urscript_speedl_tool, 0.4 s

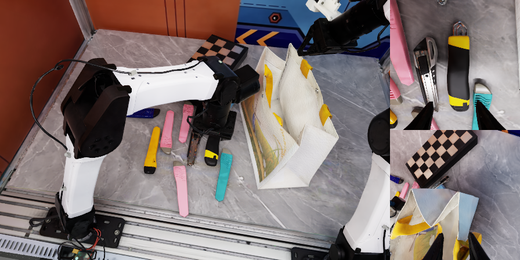R 277 429 523, -38 85 35, 90 26 35, 33. L 48 613 397, -1 99 11, 98 3 -22, 54. Camera 687, 0 83 56, 100 0 0

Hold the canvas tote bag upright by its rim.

speedl(in_tool([-0.020, 0.033, 0.082, -0.18, -0.23, -0.05]), a=5) # right
rq_move(170) # right
speedl(in_tool([-0.003, 0.000, 0.007, 0.00, 0.00, 0.00]), a=5) # left
rq_move(115) # left
